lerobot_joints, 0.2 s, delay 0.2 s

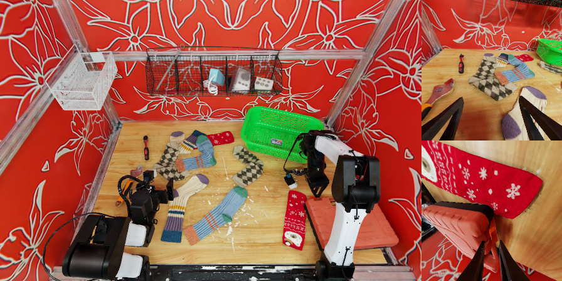R joints -1 120 91 -87 12 -86, 291 -347 60, -42 -19 -89, 91 -9 -41, 21. L joints -4 81 5 61 2 -3, 331 275 90, 96 -10 -25, -9 -99 7, 92. Camera -133 65 875, 65 1 -76, 0 -100 -1
{"right_j1.pos": -0.8, "right_j2.pos": 119.8, "right_j3.pos": 91.1, "right_j4.pos": -86.7, "right_j5.pos": 12.1, "right_j6.pos": -86.4, "right_grip.pos": 23, "left_j1.pos": -3.6, "left_j2.pos": 80.8, "left_j3.pos": 5.0, "left_j4.pos": 61.4, "left_j5.pos": 2.0, "left_j6.pos": -2.9, "left_grip.pos": 100}

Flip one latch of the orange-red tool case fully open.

{"right_j1.pos": -0.6, "right_j2.pos": 123.2, "right_j3.pos": 91.0, "right_j4.pos": -82.7, "right_j5.pos": 12.1, "right_j6.pos": -86.2, "right_grip.pos": 22, "left_j1.pos": -3.6, "left_j2.pos": 80.8, "left_j3.pos": 5.0, "left_j4.pos": 61.4, "left_j5.pos": 2.0, "left_j6.pos": -2.9, "left_grip.pos": 100}
